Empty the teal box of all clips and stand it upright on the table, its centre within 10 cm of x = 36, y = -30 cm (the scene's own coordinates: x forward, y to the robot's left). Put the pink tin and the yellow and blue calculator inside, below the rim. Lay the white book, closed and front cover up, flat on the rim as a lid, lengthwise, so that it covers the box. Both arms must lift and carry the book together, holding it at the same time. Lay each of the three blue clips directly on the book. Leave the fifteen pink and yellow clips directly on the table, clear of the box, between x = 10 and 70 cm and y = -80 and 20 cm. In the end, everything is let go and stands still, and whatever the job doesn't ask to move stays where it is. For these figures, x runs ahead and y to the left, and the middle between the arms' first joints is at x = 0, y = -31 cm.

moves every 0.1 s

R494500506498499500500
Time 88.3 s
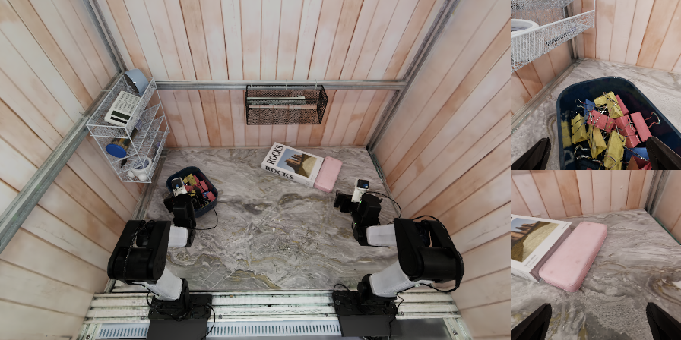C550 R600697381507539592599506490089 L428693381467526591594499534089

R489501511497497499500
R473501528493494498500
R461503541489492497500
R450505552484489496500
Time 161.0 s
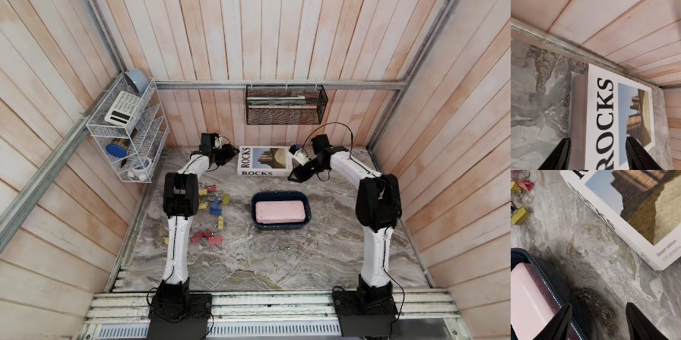C550 R542694402440577522565530570050 L479702440558555560568427501050

R505512559489538525500
R506514561489539525500
R508515563490539525500
R510516563490539524500
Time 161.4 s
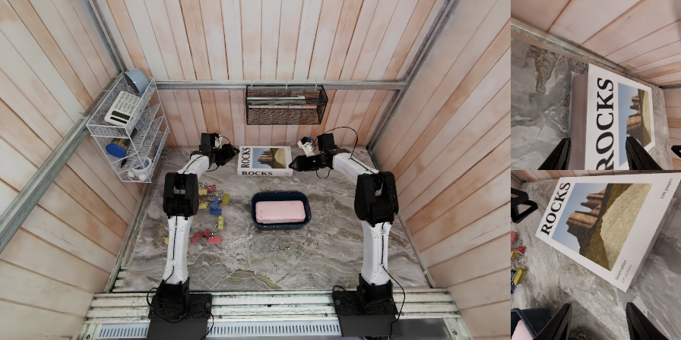C550 R545696418436566539577551539050 L479702440558555560568427501050

R511516564491539524500
R511515558492535521500
R511514552493532518500
R510514540495525513500
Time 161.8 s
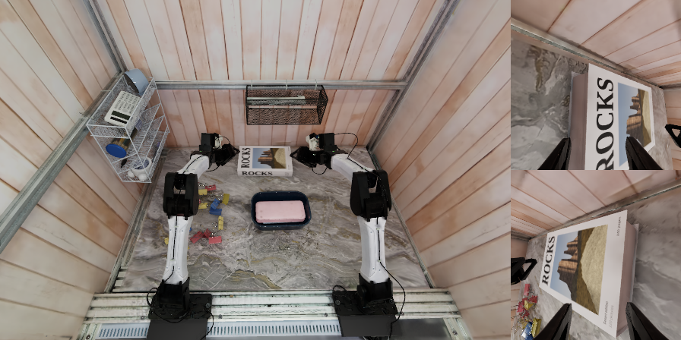C550 R548697433438558554573568510050 L479702440558555560568427501050

R508514530497519510500
R506515520498513506500
R505517515499509503500
R504518512499506501500
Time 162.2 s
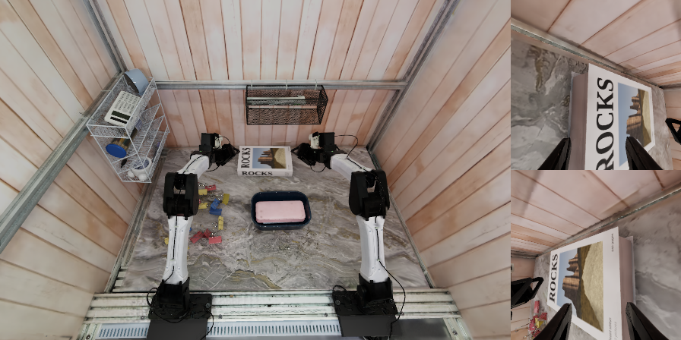C550 R549696437440555558569573502050 L479702440558555560568427501050

R503518510499505500500
R503519509499504500500
R503520508499504500500
R503518506499503499500
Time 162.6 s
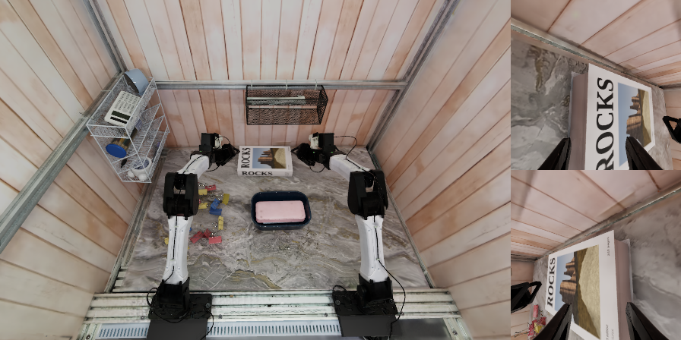C550 R549699439442555560568573499050 L479702440558555560568427501050

R502511504
R501502503
R500496502
R499496501
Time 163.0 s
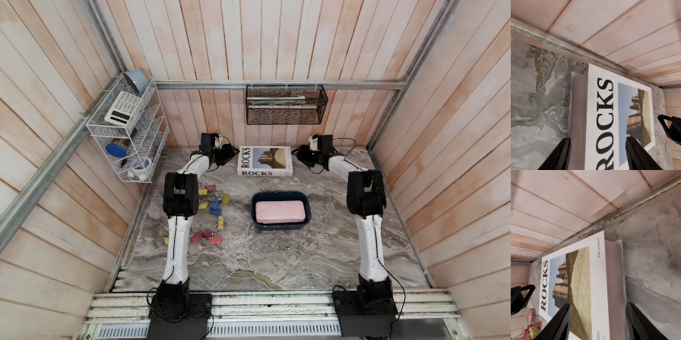C550 R550701439443556560569572498050 L479702440558555560568427501050

R499497500
R499498500
R499498500
hold
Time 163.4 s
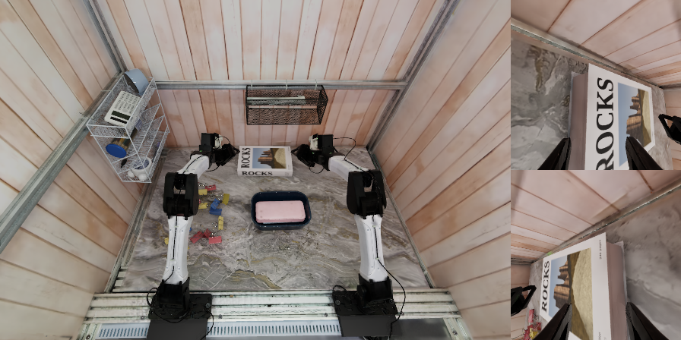C550 R550701440443555561569572499050 L479702440558555560568427501050

hold
hold
R499501498
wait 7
R498506499500500500495 L502505501500500500494
R495511500500500500495 L505510501500499500494
R491521502 L509521503
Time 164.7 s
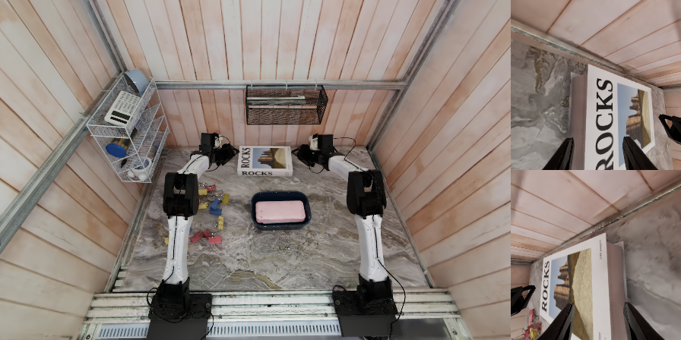C550 R550701440443555561569572499046 L479701440558554561568427500045

R487531505 L511531505
R483537505 L514540505
R482537505498500501500 L515549503496498500500
R484520505 L512548502494497501500
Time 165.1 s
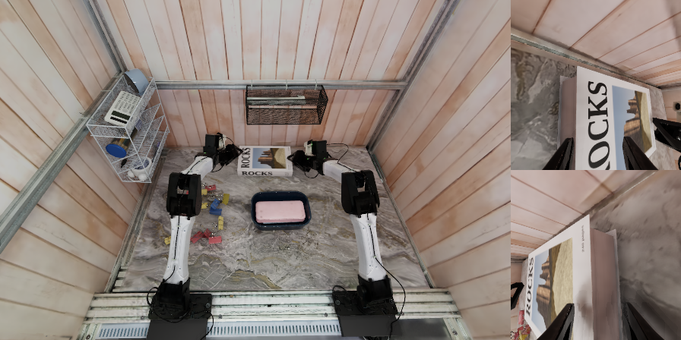C550 R546711440442557559569572498046 L484704442559552562568427497045

R486503508 L510539501495497501500
R488499506 L506527502496497501500
R489501505 L504521503498497500500
R493503504 L502522502497497500500
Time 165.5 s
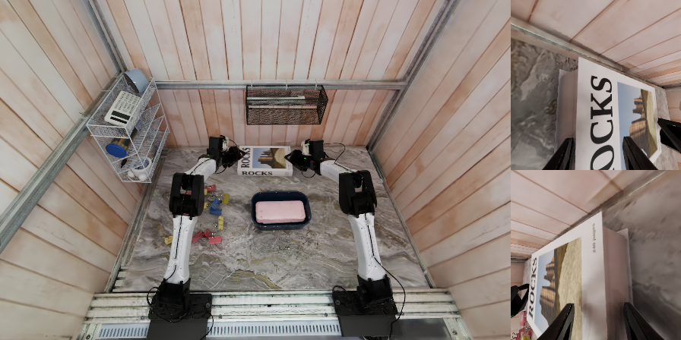C550 R543710440442556559569573499046 L486706442558553562568427498045

R497504504 L501523502497498500500
R477500495501494503500 L522521492496505497500
R457497486501487506500 L543517483496512494500
R452494484502486507493 L548515481497514494494
R448492483502484508493 L552513480497515493494
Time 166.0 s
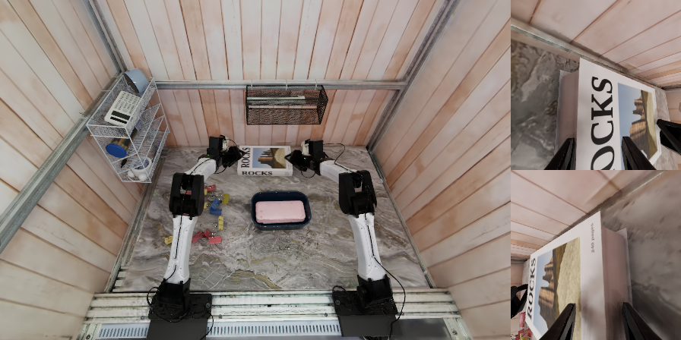C550 R543711441443556560569572498041 L486706442558553562568427499041

R448475482506484509500 L554497479500516492500
R447457482509483510500 L556480478504516491500
R450444472509483510500 L556467469504516491500
R453431463508483510500 L557454459503516491500
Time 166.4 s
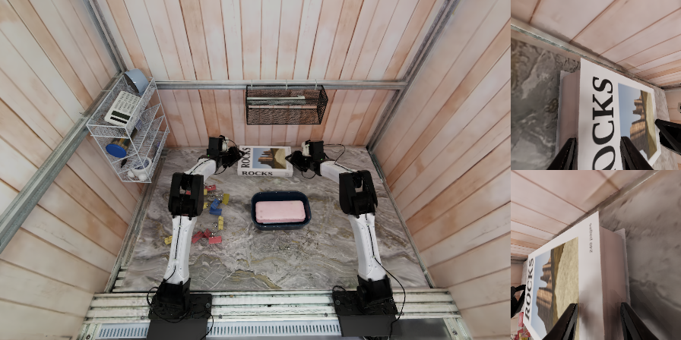C550 R543711438443557559569572497040 L486705440558553562568427498040

R456418457509483510500 L557442453503516492500
R457407458511484510500 L555435453503515491500
R458406458510484510494 L554440451502515492494
R460412456509484510494 L553452449499514493494
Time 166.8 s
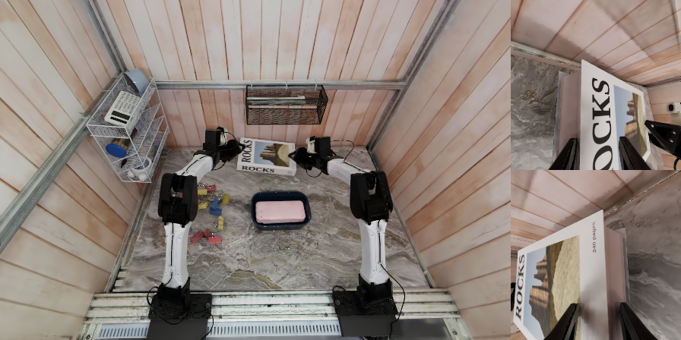C550 R545694430442555560569573499037 L488683433559546566567427491036

R461422457508484509500 L552467449495514493500
R462429458507484509500 L552479449492515494500
R461440464507484509500 L551492455491515494500
R460448470507484509500 L549501459490514494500
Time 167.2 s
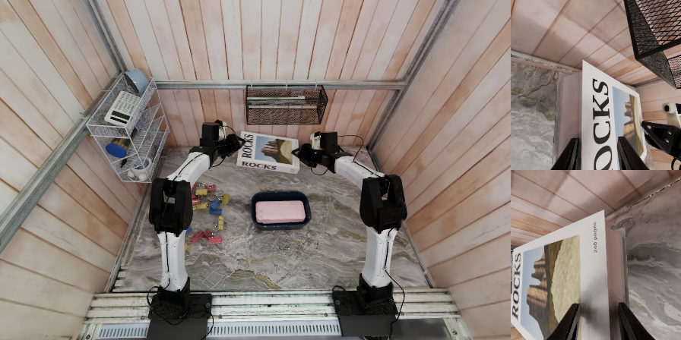C550 R546682423442555560568573499035 L489669426560544567567427489035

R459457475507484509500 L549510465490514494500
R458462479507484509500 L548515469490514495500
R458462481508484509500 L548516471491515495500
R458461482508485509500 L547514472492515494500
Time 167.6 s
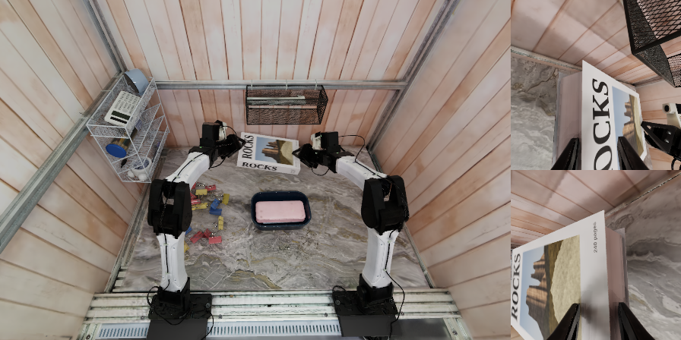C550 R546682421442556559569573498035 L490669424559545567567426490035

R458460483509485509500 L547513473492515494500
R457459483509484509500 L547513473493515494500
R458459483509485509500 L547513473493515494500
R458459483510485510500 L547512473493515494500
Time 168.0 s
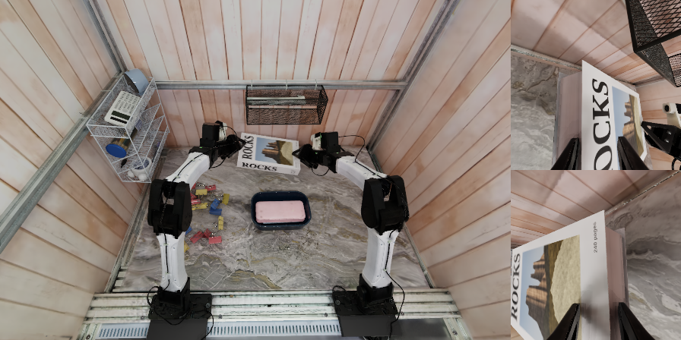C550 R546683421442557559569573497035 L490670424559546566567426491035

R458458484510485510500 L547512474493515494500
R457458484510485510500 L547511474493515494500
R457456486511485510500 L547511474493515494500
R457456486511485510500 L546511474493515494500
R459450480513484510500 L546518466491514495500
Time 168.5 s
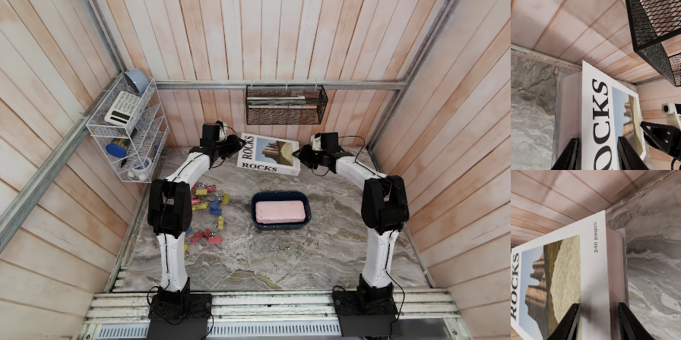C550 R546683421442557558569573497035 L490670424559546566567426491035

R460444475515484511500 L546525458489513495500
R466447459515484511500 L548524441490513495500
R470447448515484511500 L549519430492512494500
R474449440515484511500 L550511423495512494500
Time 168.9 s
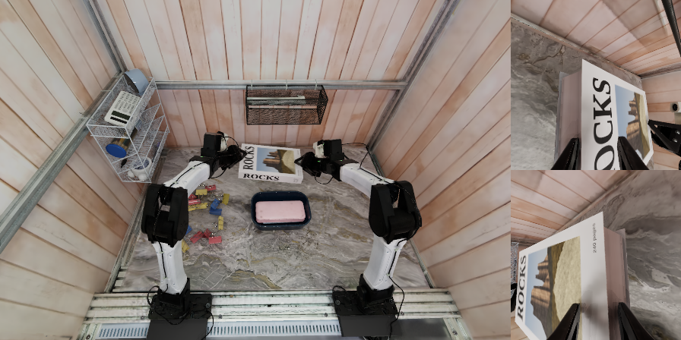C550 R548684409443559556569572495035 L491676411558552563568427497035

R477450440516484511500 L550502424498511493500
R478455441515483511494 L549497427500511492494
R478461440514483511494 L547497429500510492494
R478464439512483511500 L546497430500510491500
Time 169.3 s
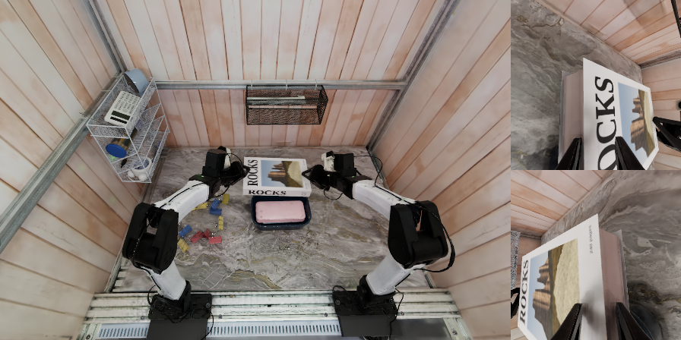C550 R554683391443559558570571496031 L495677391557552564569427498030

R479468436511483511500 L544496430500510491500
R480470436510482511500 L543495431501510491500
R481472436509482511500 L542494432501509491500
R477481449508482512500 L538500447501509491500
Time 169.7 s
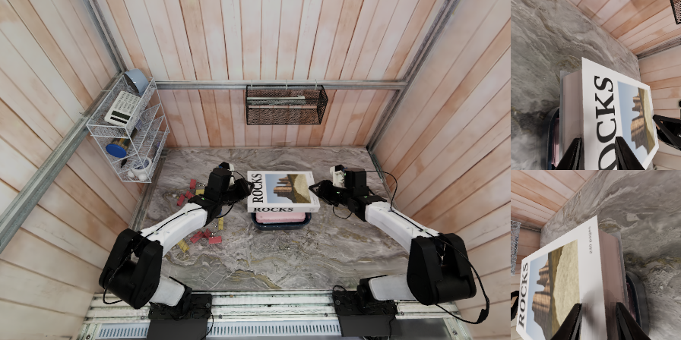C550 R558682374444558559571571498031 L500677371557551564568427498030

R474490460506482512500 L533507462500509491500
R469499473505482512500 L529515479500509491500
R468502481505482512500 L528517487501509491500
R467500487507482512500 L528516492502509491500
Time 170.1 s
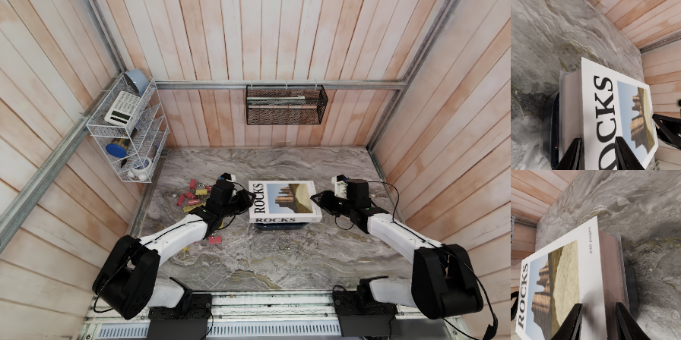C550 R559689368444559558571571497030 L501683365557552563568427499030

R467501490507482512500 L528516495503509491500
R467497490507482512500 L528511494503510491500
R467491490508482512500 L528505493503510490500
R474488492506486510500 L520502494502507493500
